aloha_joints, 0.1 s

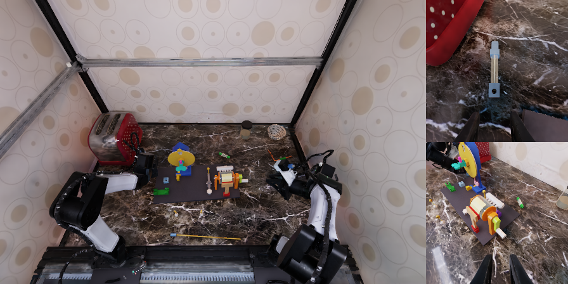R joints -35 66 49 -63 -61 -80, 241 -291 205, 56 69 -46, 78 -63 -1, 19. L joints -15 97 40 7 -22 -24, 387 270 48, 66 21 -72, 30 -95 0, 35. Camera -127 -56 885, 64 -1 -77, -1 -100 0
[-0.269, 1.701, 0.702, 0.122, -0.384, -0.411, 0.37, -0.608, 1.157, 0.847, -1.094, -1.072, -1.388, 0.20]

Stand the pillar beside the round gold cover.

[-0.259, 1.733, 0.713, 0.141, -0.380, -0.404, 0.38, -0.608, 1.157, 0.847, -1.094, -1.072, -1.388, 0.20]
